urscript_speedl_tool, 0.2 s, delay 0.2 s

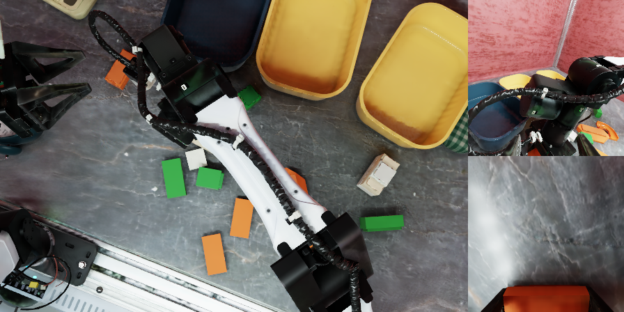R -70 726 182, -17 98 12, 56 -1 83, 63. L -185 510 180, 95 0 30, 29 -27 -92, 49. Camera 743, 2 99 15, 100 -2 0

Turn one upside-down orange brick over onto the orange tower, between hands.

speedl(in_tool([0.011, 0.002, -0.039, 0.00, 0.03, 0.00]), a=5) # right
rq_move(197) # right
speedl(in_tool([0.000, 0.000, 0.000, 0.00, 0.00, 0.00]), a=5) # left
rq_move(122) # left
